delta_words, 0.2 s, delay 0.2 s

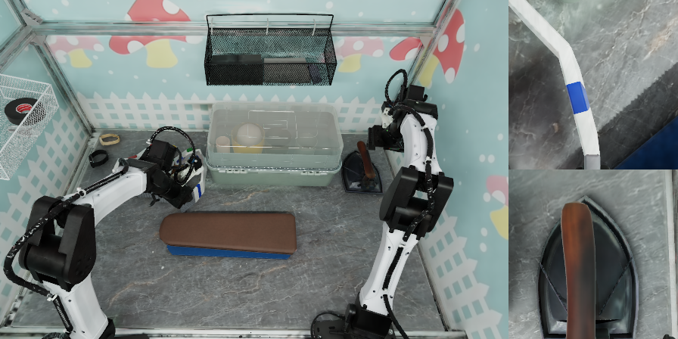R 406 705 636, 3 92 39, 100 0 -8, 67. L -189 791 494, 32 91 27, 76 -8 -64, 6. Camera 871, 1 79 61, 100 -2 0

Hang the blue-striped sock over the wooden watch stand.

R right 0 tipaway 0 close 1 L up 60 near 20 tipnear 5 ccw 7 tipleft 2 close 6
